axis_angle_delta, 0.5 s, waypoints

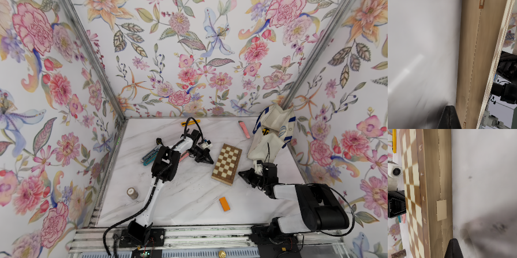R 298 -203 20, 59 56 -58, -27 -54 -80, 0. L 377 -45 10, -36 -77 -52, -20 -49 85, 0. Camera -89 79 899, 63 -2 -77, -2 -100 1

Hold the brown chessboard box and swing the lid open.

right position: 1.0 1.3 0.8; rotation: 0.47 -0.80 0.37 2.6; gripper: 0.0
left position: -1.6 -1.9 0.9; rotation: -0.32 0.39 -0.86 1.2
